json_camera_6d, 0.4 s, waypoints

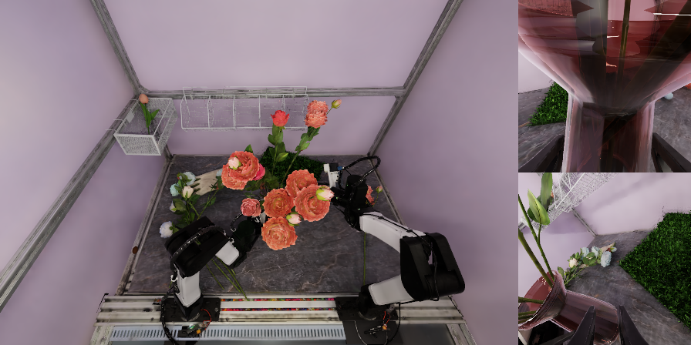R 194 48 847, -77 -33 54, 58 -4 81, 23. L 40 142 872, 50 -63 60, 87 38 -32, 80. Camera 878, -1 -65 -76
{"right": {"position": [0.194, 0.048, 0.847], "rotation": [0.244, -0.943, -0.225, 0.584, -0.042, 0.811], "gripper": 0.023}, "left": {"position": [0.040, 0.142, 0.872], "rotation": [0.026, -0.678, -0.734, 0.866, 0.382, -0.322], "gripper": 0.080}}

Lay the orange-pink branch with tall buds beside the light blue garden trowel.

{"right": {"position": [0.143, 0.021, 0.785], "rotation": [0.349, -0.824, -0.447, 0.383, -0.310, 0.870], "gripper": 0.023}, "left": {"position": [0.040, 0.143, 0.872], "rotation": [0.026, -0.678, -0.734, 0.866, 0.382, -0.322], "gripper": 0.039}}
